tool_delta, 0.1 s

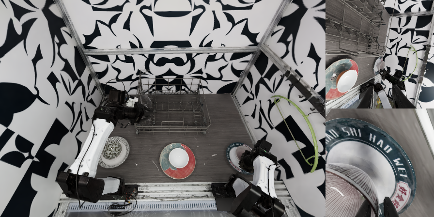R 467 827 257, 13 97 21, -51 24 -82, 15. L -68 563 416, 78 52 33, 48 -85 21, 26. Camera 885, 0 78 63, 100 0 0

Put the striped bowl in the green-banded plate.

R495507493496497499507 L500500500500500500501
